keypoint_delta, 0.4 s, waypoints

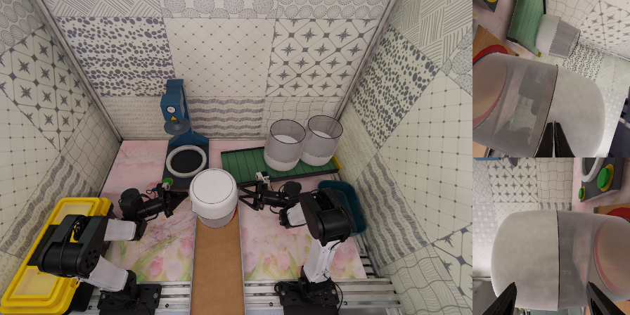R 35 739 424, -98 -1 17, -2 100 -1, 73. L -190 739 415, 89 6 45, -10 -94 32, 4. Camera 889, 1 77 63, 100 -1 0

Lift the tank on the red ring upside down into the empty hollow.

R496502498498496498498505496 L507501498502495496502504493
